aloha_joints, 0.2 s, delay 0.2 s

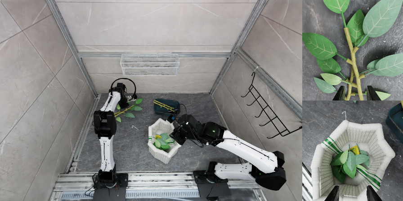R joints 56 67 71 -58 6 7, 184 -68 249, 41 44 -80, 72 -69 -1, 37. L joints -5 129 118 -62 2 61, 512 259 106, 28 -6 -96, -88 -41 -23, 30. Camera -127 77 902, 65 -3 -76, -4 -100 1
[-0.085, 2.258, 2.064, -1.082, 0.031, 1.070, 0.32, 0.970, 1.168, 1.235, -1.009, 0.099, 0.129, 0.40]

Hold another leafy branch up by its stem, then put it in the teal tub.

[0.058, 2.233, 2.036, -1.198, 0.162, 1.066, 0.39, 0.970, 1.168, 1.235, -1.009, 0.099, 0.129, 0.41]
